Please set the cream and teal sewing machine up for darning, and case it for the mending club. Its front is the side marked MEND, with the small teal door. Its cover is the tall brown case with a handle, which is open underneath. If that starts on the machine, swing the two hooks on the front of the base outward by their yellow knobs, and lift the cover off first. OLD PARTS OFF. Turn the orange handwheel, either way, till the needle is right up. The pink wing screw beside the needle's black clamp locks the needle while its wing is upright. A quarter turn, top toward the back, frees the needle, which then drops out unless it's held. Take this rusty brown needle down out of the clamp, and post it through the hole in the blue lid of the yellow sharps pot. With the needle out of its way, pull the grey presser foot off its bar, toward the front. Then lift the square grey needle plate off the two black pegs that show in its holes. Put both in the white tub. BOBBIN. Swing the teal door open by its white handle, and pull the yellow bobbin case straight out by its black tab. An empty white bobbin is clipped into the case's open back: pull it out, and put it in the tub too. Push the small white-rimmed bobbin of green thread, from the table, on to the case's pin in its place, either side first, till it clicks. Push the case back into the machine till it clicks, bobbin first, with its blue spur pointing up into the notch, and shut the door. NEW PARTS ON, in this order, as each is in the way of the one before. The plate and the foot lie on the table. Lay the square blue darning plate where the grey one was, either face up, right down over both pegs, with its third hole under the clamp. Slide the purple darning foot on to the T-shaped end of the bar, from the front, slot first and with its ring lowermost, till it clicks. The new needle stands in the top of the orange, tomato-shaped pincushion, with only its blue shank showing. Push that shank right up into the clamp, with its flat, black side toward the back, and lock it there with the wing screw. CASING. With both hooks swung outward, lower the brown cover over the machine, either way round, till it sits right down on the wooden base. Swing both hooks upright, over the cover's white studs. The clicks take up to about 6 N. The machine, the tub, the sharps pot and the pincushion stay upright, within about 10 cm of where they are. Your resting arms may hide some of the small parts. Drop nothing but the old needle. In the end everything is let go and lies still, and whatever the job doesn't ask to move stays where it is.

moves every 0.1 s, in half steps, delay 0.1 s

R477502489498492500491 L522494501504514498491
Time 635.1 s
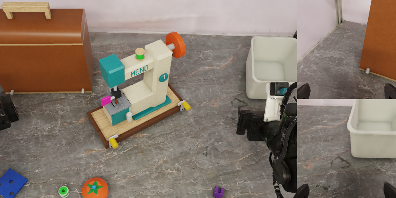C554 R578653355501544590600498500092 L405646352460531586591501542093

R452504476498482502491 L544488501506530497491
R428502463496474502482 L559482499511538495482
R413496456498468502482 L564466499517542496482
R416488462502468502482 L562456501519540496482
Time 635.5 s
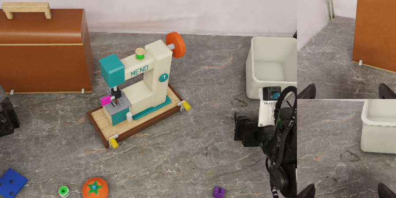C554 R570654351493547588600498509069 L411648351472533590595499530069

R416490460502468500482 L561454499520540498482
R416494458500468500482 L563454497520542498482
R416494458500468500482 L561458495520540498482
R416492458500468502482 L561456495520542498482
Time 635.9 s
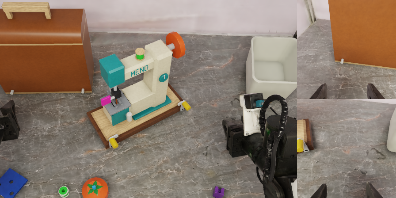C554 R556653344477546586596498527039 L420646349492530595599495510040

R416494458500468502482 L563454493520542498484
R418494458500470502482 L561452493520540498492
R419492456500470502482 L559452491522540499500
R417492456500468502485 L562454489522542499500
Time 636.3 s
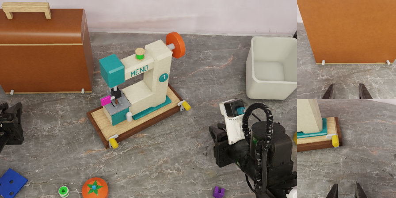C554 R543652338463546581591499542012 L428643348510526596599492492028

R423492457500470502488 L560456489520540500500
R421492456500470502492 L560454489522540501500
R419490456502470502500 L560450487522542499500
R422488461502472502500 L556454486522540499500
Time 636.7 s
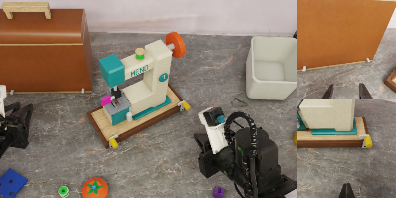C554 R532653332452547574583499555000 L435641346525522594597491476028

R422484465504472504500 L562454483522544499500
R421484467502472504500 L569454480524548499500
R427482473502476504500 L575456477524554499500
R434480480504478504500 L579458475524556499500
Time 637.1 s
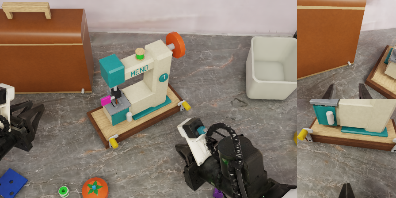C554 R520653325441548565573499568000 L445638344547516587588491454028

R457482491504486504500 L581458475522558499500
R474486497502492504500 L581452479525558497500
R484482502503496506500 L560452487524544499500
R484480502503496506500 L556456488522540499500
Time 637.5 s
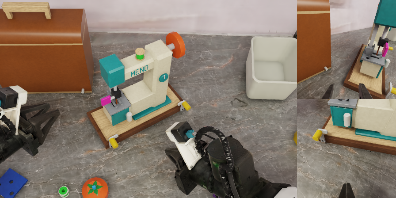C554 R517653323439548563571499570000 L454636341566511574575491434028

R484480502503496506500 L550460488522538499500
R484480502503496506500 L550462490520536498500
R486482502504496504500 L543466491518532498500
R490486503 L537468490518528498500
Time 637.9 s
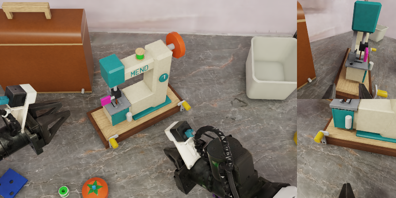C554 R516652324438547563571499571000 L460634340576507565565493425028

R494492501 L533470494516524498500
R498496500 L529474495514520500500
L523474497514516500500
L520476500512514499500
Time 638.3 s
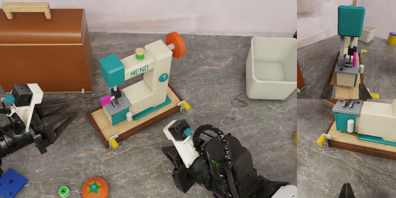C554 R515651324437546562570499571000 L464632339581505558558494419028

L520480504512514499500
L520480504510514499500
L514482504510510499500
L508482501510508499500
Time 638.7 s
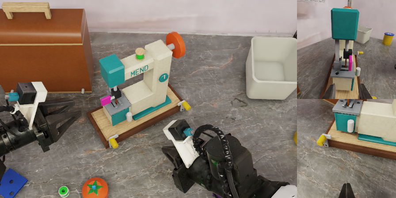C554 R515651324437546562570499571000 L466632339584504554554495416028

L506484501508506499500
L506484503508504499500
L504484502508504499500
L504486502508504499500
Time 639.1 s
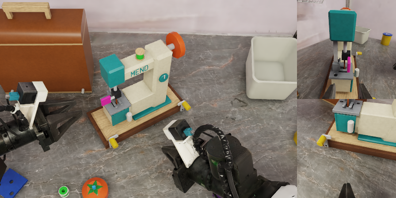C554 R515651324437546562570499571000 L467631339585503553553497415028

L502492500
L502496500
hold
hold
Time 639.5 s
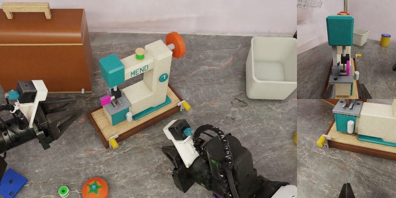C554 R515651324437546562570499571000 L467630339586501552552499414028

hold
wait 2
R481504506502494502500 L511496509500496500500
R460506511504488504500 L522490519504492498500
R437526519500482502500 L532490520504494498500
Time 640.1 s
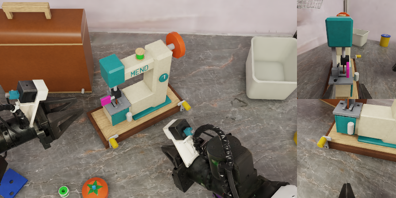C554 R514651324436545562569500572000 L469629340586500551551500414028

R423534523498476500500 L530494518502496498500
R433522522502480500500 L518494514
R435526521502478500500 L507496511
R435538521500478496500 L499498510500494500500
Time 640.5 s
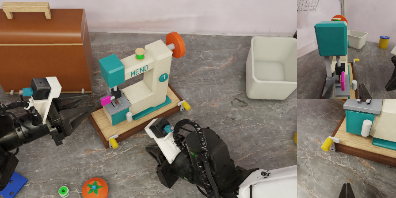C554 R504657327431547555562501578000 L474628341587499550550501413028

R446538518499482494500 L497500508
R452534518499486494500 L497500506
R455526521499490494500 L497500506
R450520530499494494500 L497500506
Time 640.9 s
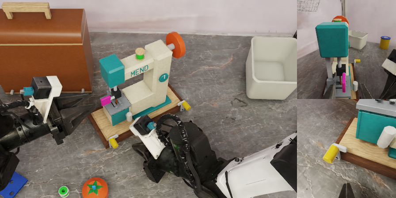C554 R495661332428548550557501582000 L474628341586499551551501414028

R452518531497496492500 L498500504
R458512511497498492500
R464510496497500492500
R466520480497502492500
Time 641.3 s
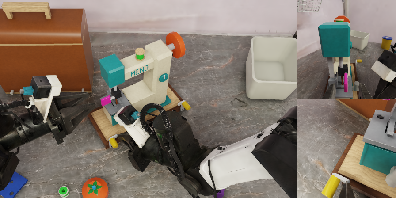C554 R487658335426545549555499584000 L474628342585499552552501415028

R464526478495504491500
R467538476493504491500
R467550476491502491500
R484550486491502491500
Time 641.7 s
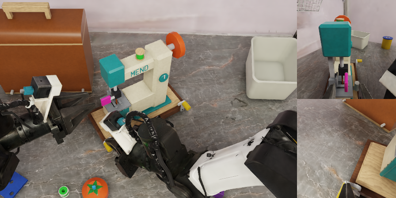C554 R480658330425545548553499585000 L474628342585500552552501415028

R498544496491504491500
R525524491493506491500
R545512479495506491500
R570508488497510494500
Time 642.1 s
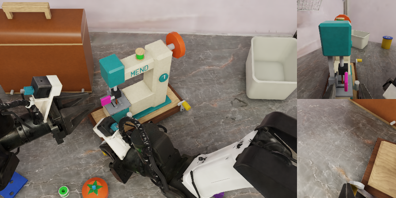C554 R480660328425546547553500585000 L474628342585500552552500415028

R586500504498516496500
R589500533500522498500
R588498553502524500500
R586500556504526502500
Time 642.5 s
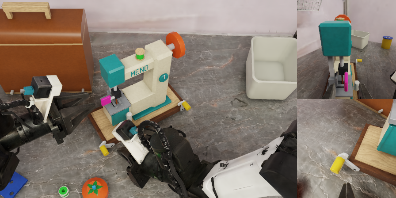C554 R494660330430548553561501579000 L474628342585500552552501415028

R560500539502518502500
R560502535502516502500
R564500540504518502500
R577502545502520502500
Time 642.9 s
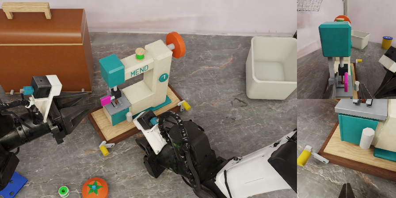C554 R503661336435547559567501574000 L474628342585500552552501415028

R562502535502516500500
R561502533502514500500
R565502534502514500500
R576506539502518500500
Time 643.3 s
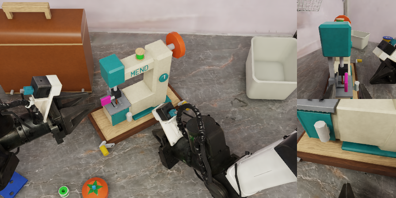C554 R513661342441547566575501567000 L474628342585500552552501415028

R563506534502514500500
R559510529500514500500
R563516530498514498500
R563522528496514496500
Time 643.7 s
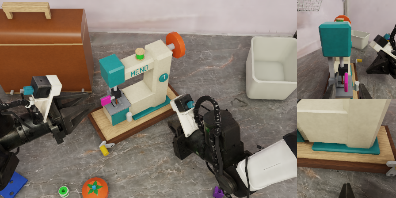C554 R523660349447545572581502559000 L474628342585500552552501415028

R552528534495512495500
R530532538491508495500
R509526543491502495500
R498514548492500497500
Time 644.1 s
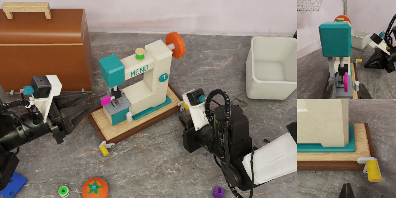C554 R528661355452545575585502553000 L474628342585500552552501415028

R513510540494498497500
R531514530492496497500
R546526523493498495500
R548532524493498495500
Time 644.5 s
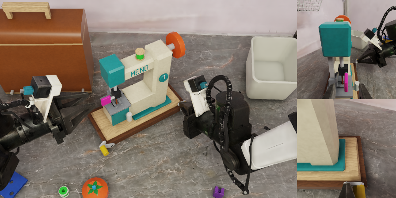C554 R531658362451542576585502553000 L474628342585500552552501415028

R546548523493500493500
R546560521491500493500
R533552514491500493500
R517538506493498493500
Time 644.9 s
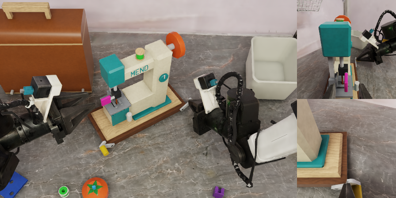C554 R537662365452544576585502553000 L474628342585500552552501415028

R508526501495500495500
R510526501495500495500
R514516484495500495500
R518506466495500495500
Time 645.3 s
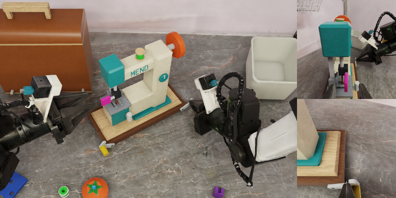C554 R537662365452544576585501553000 L474628342585500552552501415028

R519484458498500500532
R519460458504500502532
R512428485517500508521
R511416505523504513500
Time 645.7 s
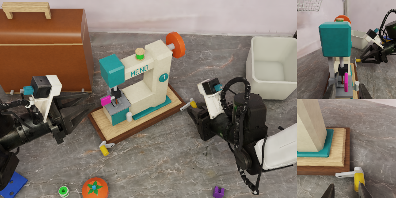C554 R539655361450539577584500554031 L474628342585500552552501415028

R507426509523502513500
R505422509524500517500
R505412511526500517500
R503408510526500517500
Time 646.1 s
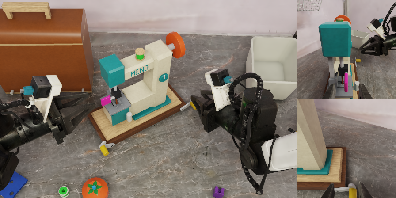C554 R539645363449527581584500554031 L474628342585500552552501415028

R503400512528500519500
R502402514528500519500
R504406517528502519500
R504422515522502515500
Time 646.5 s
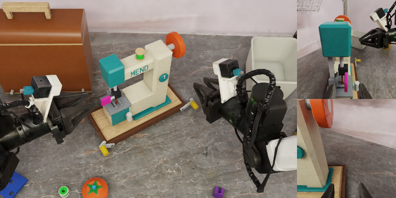C554 R539635364447516583584500554031 L474628342585500552552501415028

R505426513521502512500
R505432513519502512500
R505434513519502512500
R505438513517502510500
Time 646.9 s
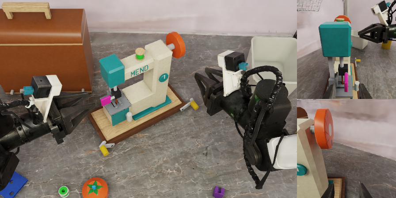C554 R538628366447506584585501553031 L474628342585500552552501415028

R505446509515502510500
R507452507513502508500
R507454507511502507500
R507454509511502507500
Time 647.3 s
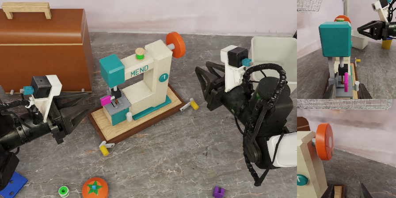C554 R538626366447503585585501553031 L474628342585500552552501415028

R507450511511502507500
R507452509511502507500
R507460507509502505500
R507466505509502505500
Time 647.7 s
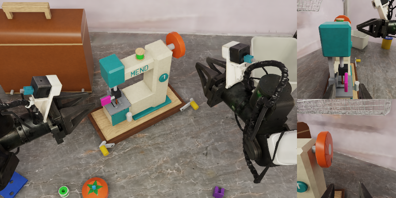C554 R538623367447500585585502553031 L474628342585500552552501415028

R507470505507502505500
R507470505507502505500
R507472505508502503500
R506474503506502503500
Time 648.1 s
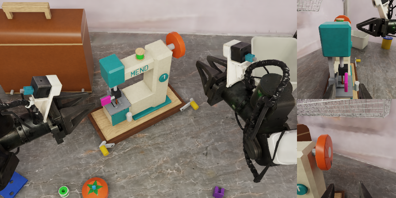C554 R538621368447499585585502553031 L474628342585500552552501415028

R504482500
R502490500
hold
R500504500
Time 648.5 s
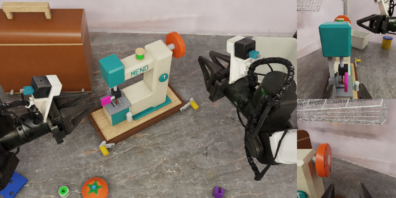C554 R539618368447496585585501553031 L474628342585500552552501415028

R500504500
R500506500
R500506500
R500506500
R500504500
R500504500
R500504500
R500504500
R482516498491504495500
R464526496481508490500
R449524490478506485500
R437516485478504483500
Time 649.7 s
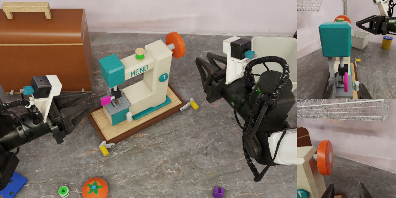C554 R534620367448502585585503552031 L474628342585500552552501415028

R461512489476502481500
R483514492474502481500
R500516496472504481500
R502516496472502481500
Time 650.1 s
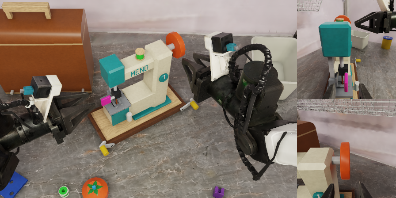C554 R529618365448513584585502552031 L474628342585500552552501415028

R500518496470502480500
R499518494470500480500
R499516492470500478500
R497514490470500478500
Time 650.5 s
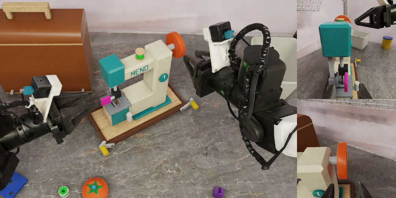C554 R530616366450527582586502551031 L474628342585500552552501415028

R495512487468498478500
R495512487468498478500
R498514486468498478500
R498516486468498478500
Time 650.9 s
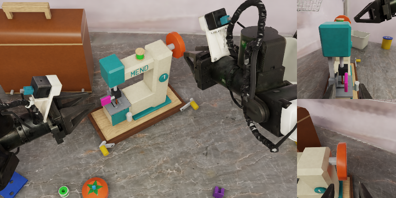C554 R530613366453540579586502551031 L474628342585500552552501415028

R498518486466498478500
R496520485464498478500
R495528487463498475500
R495540487461498475500
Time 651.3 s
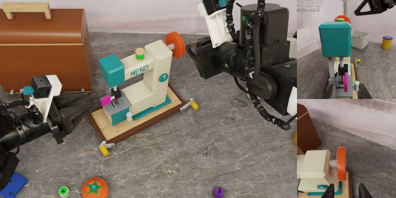C554 R530608366456549575586501550031 L474628342585500552552501415028

R495544487459498473500
R496542485459498473500
R495536487459496475500
R496534485459496475500
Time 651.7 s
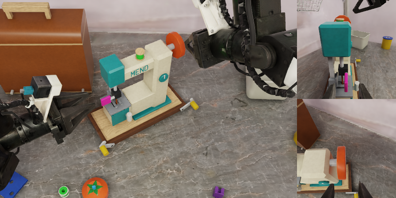C554 R529607368461564567587501550031 L474628342585500552552501415028

R496536485459496475500
R496538485461496475500
R494538485464496478500
R493536487466496478500
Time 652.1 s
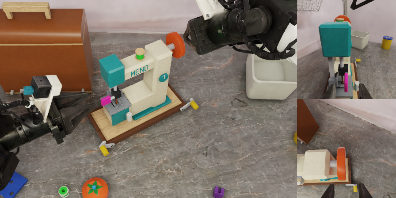C554 R528605369466573559587500550031 L474628342585500552552501415028

R491532495474496483500
R488528503482496486500
R485542506485496488500
R480554514489496491500
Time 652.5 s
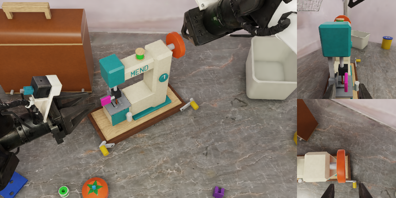C554 R527604372468577556587500550031 L474628342585500552552501415028

R480568512489494491500
R480572512489494493500
R483558508491496493491
R485552504491496493491
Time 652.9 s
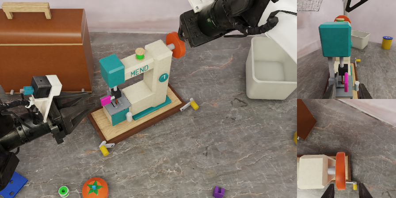C554 R526608373469578554587500550025 L474628342585500552552501415028

R488544501491496493482
R488540499493496495485
R488538499493496495491
R490538499493496495500
